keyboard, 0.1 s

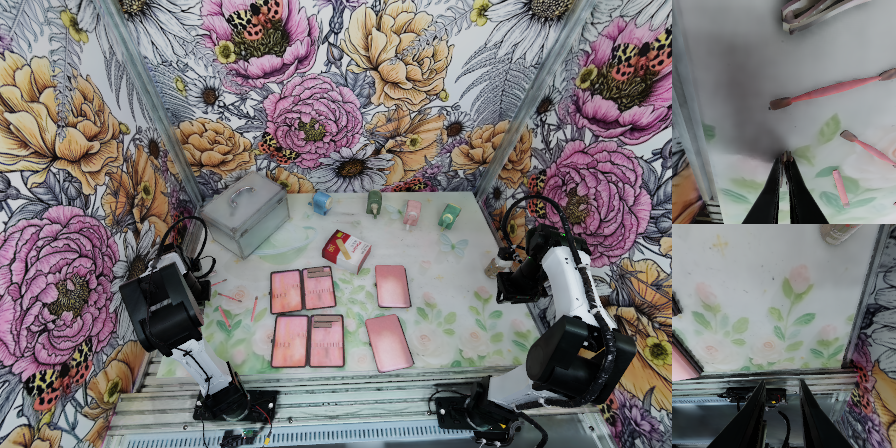R 470 731 360, 0 100 0, 100 0 -2, 33. L -398 872 401, 0 100 1, 98 0 21, 9. Camera 885, 2 76 64, 100 -2 0

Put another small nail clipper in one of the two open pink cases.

R> x1 L> r9 x6
